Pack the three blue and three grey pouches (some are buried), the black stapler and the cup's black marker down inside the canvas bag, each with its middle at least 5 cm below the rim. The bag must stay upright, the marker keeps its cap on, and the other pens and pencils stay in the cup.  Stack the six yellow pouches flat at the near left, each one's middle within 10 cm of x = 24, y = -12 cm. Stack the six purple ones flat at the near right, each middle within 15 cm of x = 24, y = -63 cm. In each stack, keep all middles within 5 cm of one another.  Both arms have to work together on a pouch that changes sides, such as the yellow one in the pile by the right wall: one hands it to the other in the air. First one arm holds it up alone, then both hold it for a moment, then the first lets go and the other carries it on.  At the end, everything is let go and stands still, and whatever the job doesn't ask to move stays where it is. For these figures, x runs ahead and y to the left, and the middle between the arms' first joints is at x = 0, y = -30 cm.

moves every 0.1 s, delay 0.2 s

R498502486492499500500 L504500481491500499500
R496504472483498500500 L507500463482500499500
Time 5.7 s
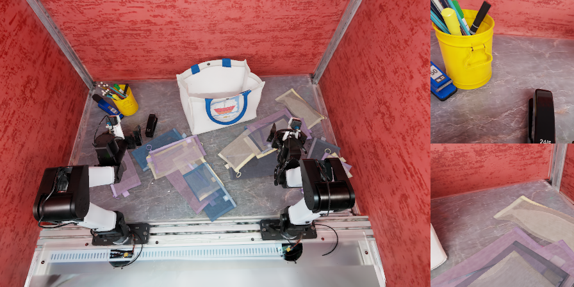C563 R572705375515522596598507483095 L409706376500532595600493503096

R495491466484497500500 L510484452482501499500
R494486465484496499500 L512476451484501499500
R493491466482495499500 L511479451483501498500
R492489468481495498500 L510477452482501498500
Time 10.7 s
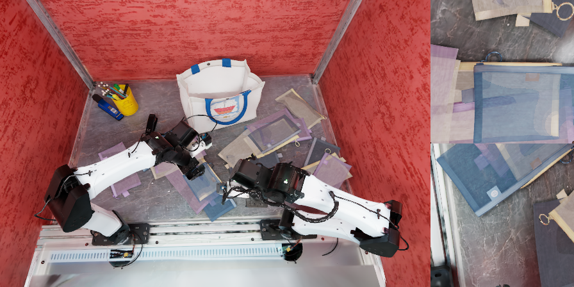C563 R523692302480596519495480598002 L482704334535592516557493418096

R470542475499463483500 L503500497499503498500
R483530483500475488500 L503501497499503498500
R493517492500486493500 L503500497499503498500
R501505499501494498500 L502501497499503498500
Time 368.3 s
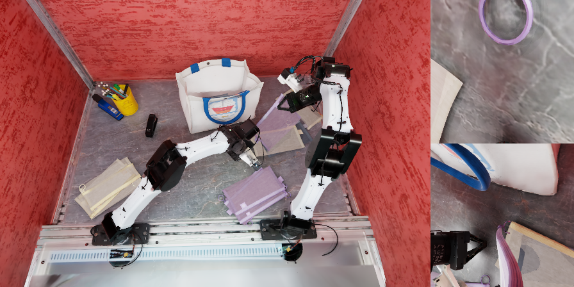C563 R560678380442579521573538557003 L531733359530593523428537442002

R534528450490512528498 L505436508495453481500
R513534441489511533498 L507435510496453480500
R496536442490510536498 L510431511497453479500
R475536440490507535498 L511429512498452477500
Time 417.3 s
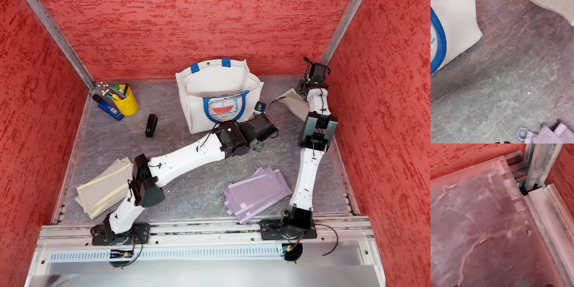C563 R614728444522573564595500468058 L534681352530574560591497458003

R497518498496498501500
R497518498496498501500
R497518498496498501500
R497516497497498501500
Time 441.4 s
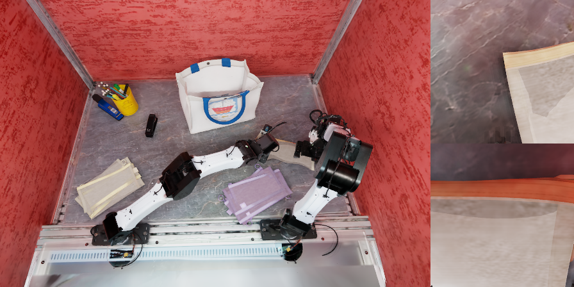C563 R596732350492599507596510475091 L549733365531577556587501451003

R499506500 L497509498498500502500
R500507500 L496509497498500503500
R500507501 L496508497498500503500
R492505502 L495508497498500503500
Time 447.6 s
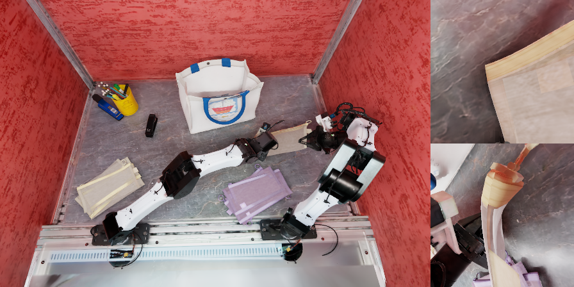C563 R581700355436570533568571482002 L548733367529576558588502453002

R502501499 L501508491497502501500
R501501499 L501508491497502501500
L501508491497502501500
L501508491497502501500
L501508491497502501500
L501508491497502501500
R503501498 L496502492497502501500
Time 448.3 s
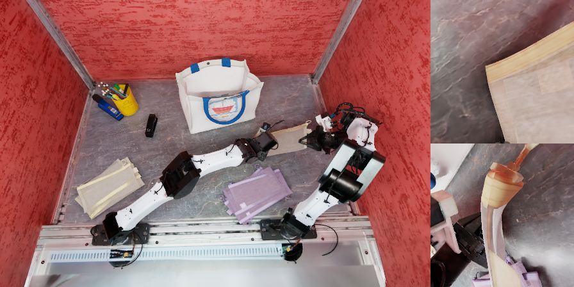C563 R581700355436570532568571483002 L548733367529576558588502453002

R505501496498500500499 L492496493497503501500
R504494494497500501499 L485484494496503502500
R504487493496500502499 L479472495496503504500
R504472496498502503499 L476455499497501502500
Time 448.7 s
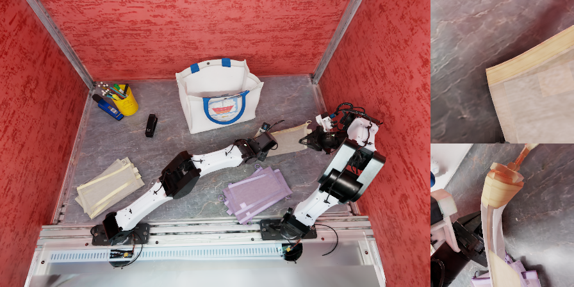C563 R581700354436570532569570483002 L548733367531576558588501452002

R504460501500503504499 L477437505500499499500
R486467499500508511499 L480419505503495488540
R467478495499512517499 L486401503507491477540
R442492488496517525499 L482380498509488466540
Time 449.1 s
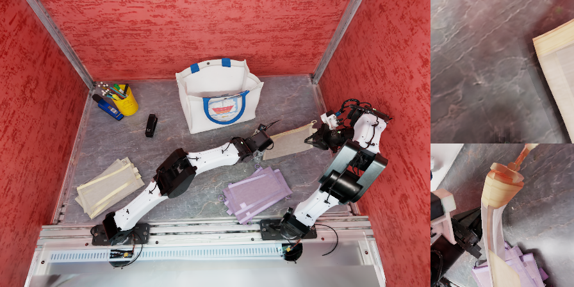C563 R585694352439574528572566479002 L541733363527583549586502449012

R428495490498520530499 L482363498512486456538
R420494500504517532499 L473360498512485452529
R420491509510515534499 L467365500512485450511
R426485515515508533499 L458376503510485449500
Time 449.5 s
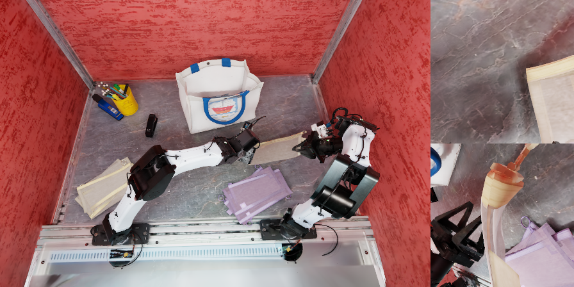C563 R565696341431567528556573461002 L526715355536579550589486458078

R431479517519502532499 L452385503509486449500
R439469518521497529499 L447392500509489448500
R443463515522493527499 L444393498510491446500
R450456512522491525499 L440398494512494444500
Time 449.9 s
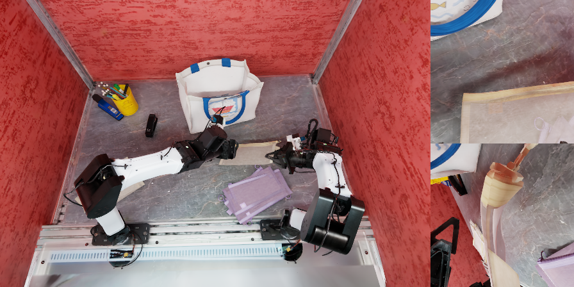C563 R542699339421550535538586465002 L507695352553563557585456470079

R454454508522490522499 L438400491513497443500
R461452507521493520499 L436412484514503443500
R466451506521495518499 L435420478514508444500
R476453507520499516499 L440445473509512448500
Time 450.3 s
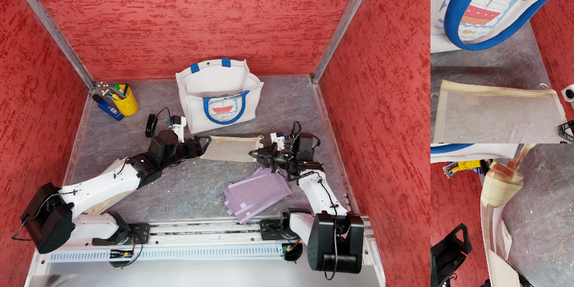C563 R530695341414534537527593476002 L486685349567541562565428477079

R482454509519502515499 L448463469505517453500
R488461507517502512499 L466475472499519460500
R491466504514501510499 L480478477496520466500
R493475499511498507499 L496470485497519471500
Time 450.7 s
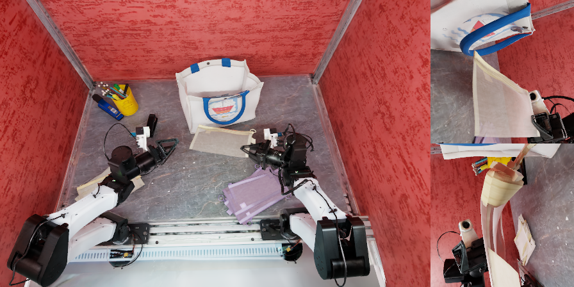C563 R522687343412518544514598487002 L460690344578514561524403490079

R494482495509495505499 L502467492498516475500
R494486492508494504499 L504464500503510480500
R494488492507493503499 L503465507506505485500
R494488492507493503499 L516464519511499490500
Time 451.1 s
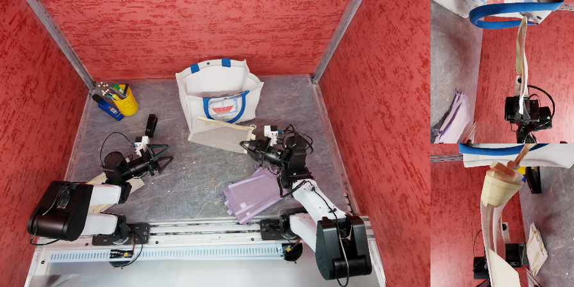C563 R522684345413514547511599490002 L460696342587507548502401511079

R494488492507493503499 L529462530514496494500
R494488492507493503499 L544459535516495496500
R494489492507493503499 L548459537515494496500
R494490492506494503499 L540463534514493496489
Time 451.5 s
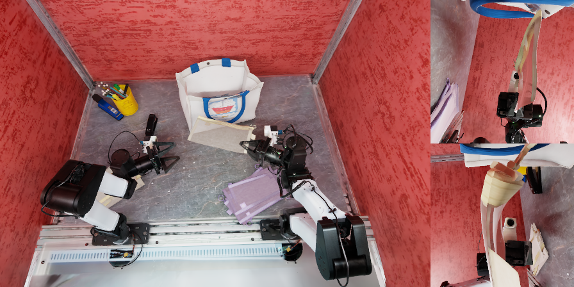C563 R522684345413514547510599491002 L467696344591504542497402518079

R495491493505495502499 L532466530513493496489
R496491495505496501499 L521466524512493495473
R497493497504497501499 L515464519513495495479
R498493498504498501499 L508466514512495495460
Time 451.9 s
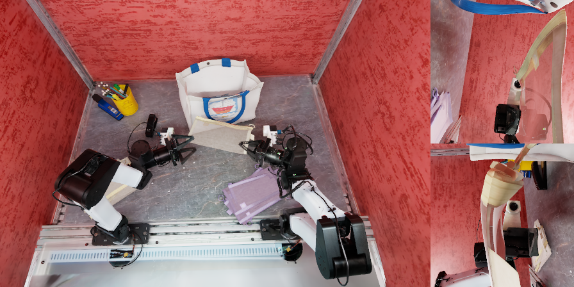C563 R521683344411511545509599493002 L482694352591504540497401515059

R498493498504498500499 L503471510510496496460
R498492498504498500499 L501475508509496496465
R498488498505497501499 L501480507506496497485
R497486499506497501499 L501484506505496498500
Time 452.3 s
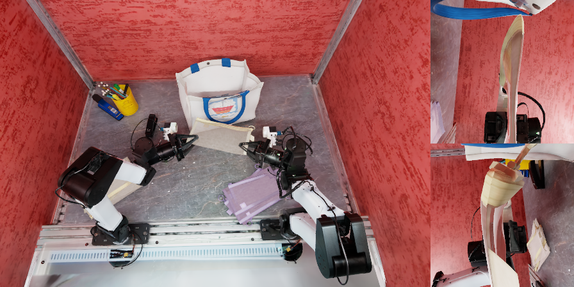C563 R521685343412512545509599491002 L484690354591498541494400508002

R498487499506497501499 L501485506505496499500
R498488498505497501499 L501486505504497499500
R497489498505497501499 L500488505504497499499
R497490498504497501499 L500488505503497499499
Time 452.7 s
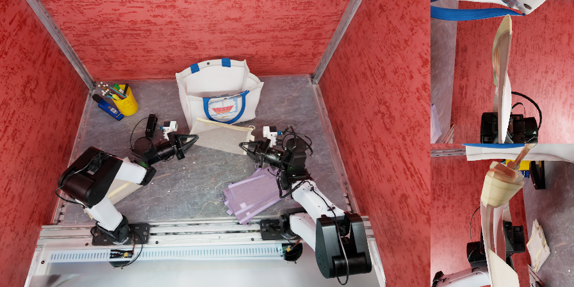C563 R521684344412511545509599492002 L484689354591497541493400507002

R497491498504497501499 L500489504503497499499
R497492498503498501499 L500490504503497500499
R497493498502498501499 L500491504502497500499
R498494498 L500492504502497500499
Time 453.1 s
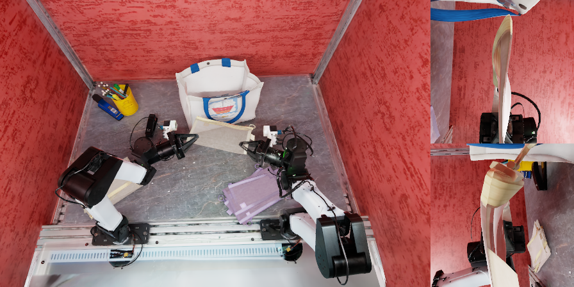C563 R521683344411510545509599495002 L484687354591495542492400505001

R498495498 L501492504502497500499
R498495498 L501492504502497500499
R498496497 L501493504501497500499
R498496497 L501493504501497500499
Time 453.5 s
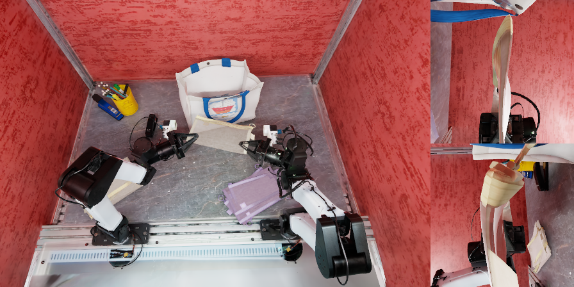C563 R521683344411510545509600495002 L484687354591495542492400504001

R497497496500497500539 L501493504
R496498494500496500539 L501494504
R505505491497495499535 L500493504502497501499
R516518490493496498510 L499492505503497500499
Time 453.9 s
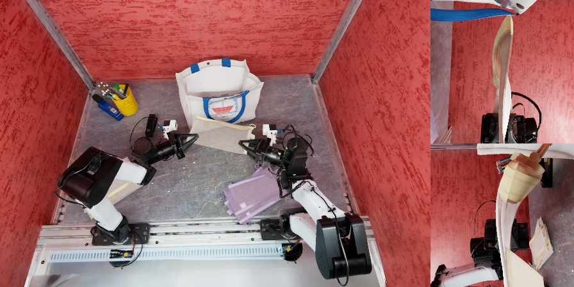C563 R520680342410508542508600499027 L485687354591495542492400506001

R539518494492501498505 L499496503503498502499
R558518499492506498500 L497501503503499504499
R561544502492519490528 L481511489506503513499
R553571499492528482528 L466521472508508521499
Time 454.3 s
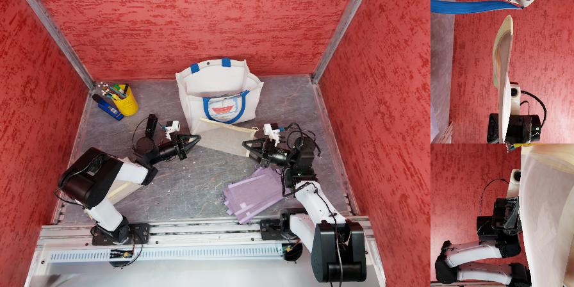C563 R525677338406505533507600504050 L487687353591496540493400507002

R521596479485519476515 L447520458513511523499
R499613464476509474500 L440510450519515521499
R483613452472497470500 L437510454520513518499
R477609441472489467500 L438515457518511516499
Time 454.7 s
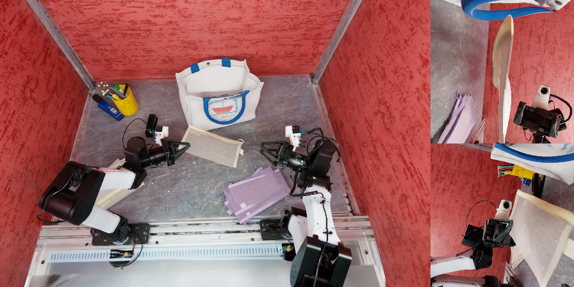C563 R537680337412511546521596518077 L473696348590516541515401505001

R481597438476483464500 L441517462515507512499
R488587437479480462500 L443516466513503509499
R497577440483478461500 L445511470512497505499
R503566442488476460500 L447506473511493503499
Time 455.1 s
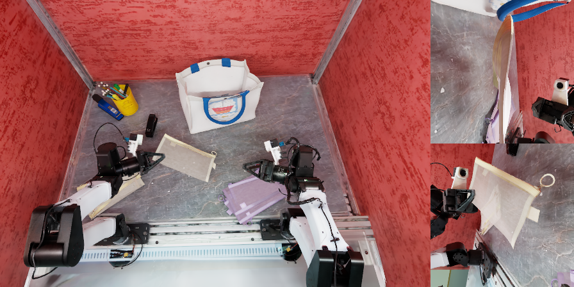C563 R524697322409534523539588526077 L446702339584529546536407493001

R510559446492475460500 L449500475510488500499
R516556448495474459500 L450495478509484499499
R522552454498473459500 L449489481508480499499
R526549457500472458500 L448487482507478499499
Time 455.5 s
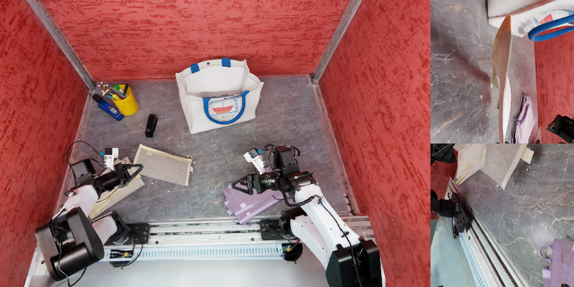C563 R517702310414552500546575548077 L425709332571534562542409502001

R530544463503472459500 L448486478506476498499
R533541467506471459500 L449487475505475498499
R536537474509471459500 L452488470505476499499
R538534478511470459500 L455491467504478501499
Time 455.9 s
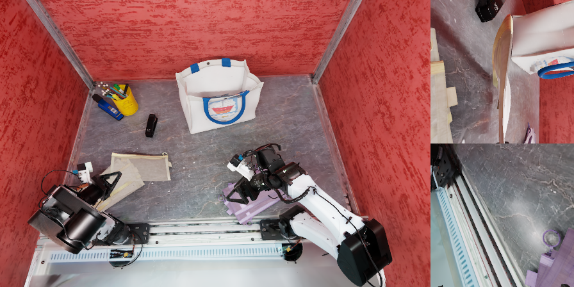C563 R513704305426566486540559570077 L408709326552533579537408515001

R539533484513469459500 L461493465505481502499
R541531489514469459500 L466495464506484504499
R541529494515468459500 L473497470505487505499
R541527499517468459500 L478500475504489505499
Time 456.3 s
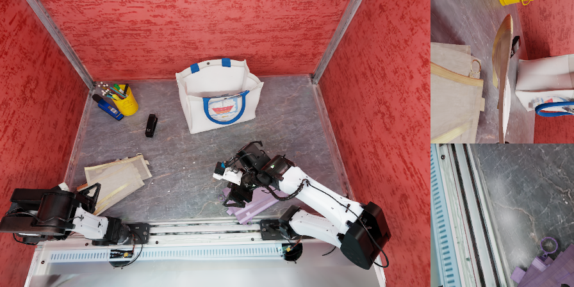C563 R509701302441579482520536591077 L391708314528531591528407523001

R541526502518467459500 L486507486502493505499
R542525505518466458500 L491515494502496503499
R542525508518465457500 L494517498501497502499
R542524511518465456500 L494518499501497502499
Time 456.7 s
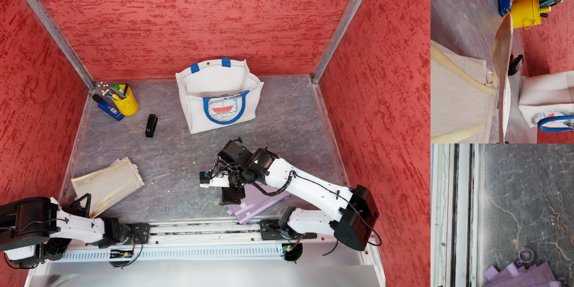C563 R502698304458590487487508599077 L385710306517528595527406522001

R541525510517465456500 L496514500500497502499
R541524510516466457500 L496511501500497501499
R547526506510478461500 L497508501500497501499
R552527503505490465500 L497506501500497500499
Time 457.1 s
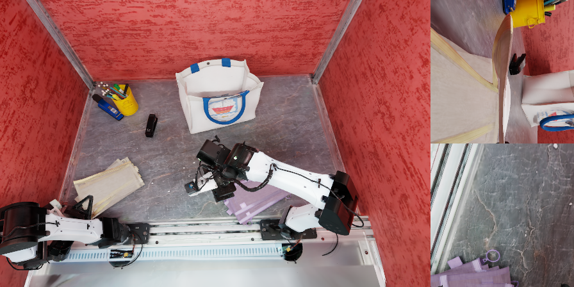C563 R495696307470595495458492590077 L385714306518527595527406522001

R558528502502498467500 L495504500498496502519
R558527500501500468500 L494502499497497504519
R557527500500500469500 L488508494492497510533
R556527500500500469500 L483514490488497515520
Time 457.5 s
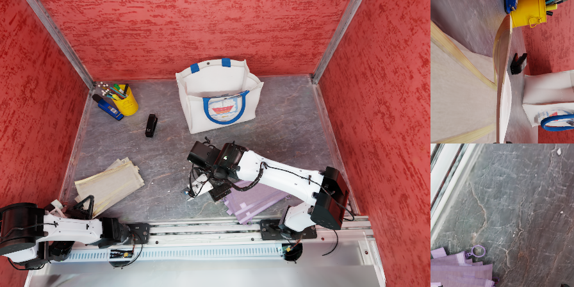C563 R493696308475597499447487584077 L385715306518527595527406522012

R556527500500501469500 L478521487486496518516
R556527500500501469500 L474526484486496519506
R554524499500501471500 L475526485487496517500
R549519497500501475500 L477524486489496515500
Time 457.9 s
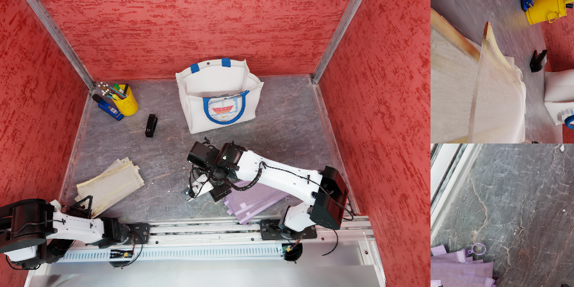C563 R495698309480598499445490583077 L382719303514541590542415532043

R543512497500501479500 L477514485491496512500
R535507497500501483500 L476504484493496509500
R527503497500501487500 L476492484494495508505
R521502496499501490500 L475484485493495509505
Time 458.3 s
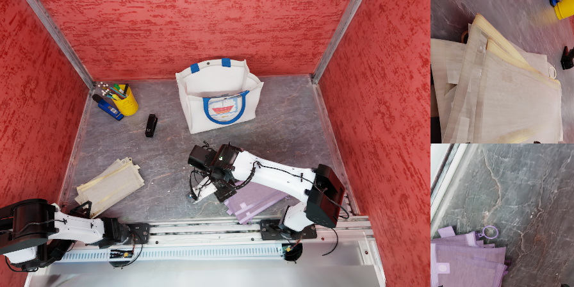C563 R502702309492600500445496583077 L378725299510550586549423540043

R515501495498500493500 L483472490491496512507
R509500496498500496500 L489462494490497512505
R504500497 L497470500487508515529
R501500498 L502483505484518516526
